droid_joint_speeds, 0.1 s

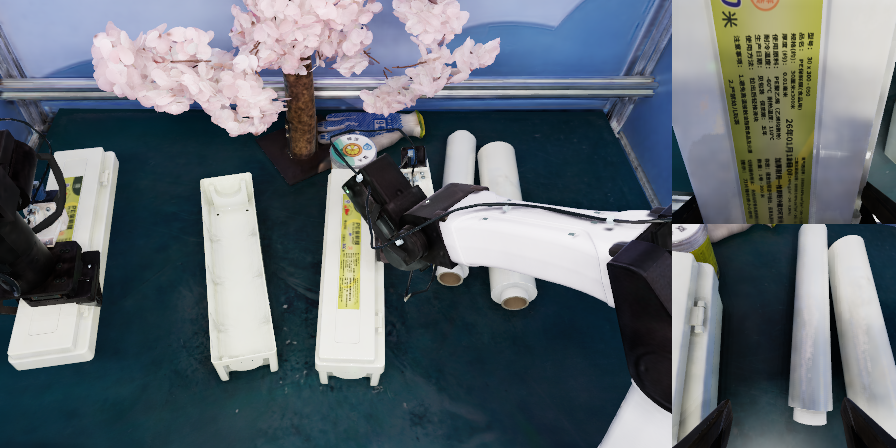R joints 40 99 65 -29 37 32, 363 -137 111, 65 -25 -72, -12 -97 23, 74. L joints 10 77 62 -68 0 2, 236 340 139, 11 2 -99, 12 -99 0, 86. Camera -127 -5 739, 63 -1 -78, -1 -100 0

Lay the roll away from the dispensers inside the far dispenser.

[-0.37, 0.20, 0.23, 0.00, -0.12, -0.24, 0.24, 0.00, -0.04, -0.01, 0.00, 0.01, 0.06, 0.54]
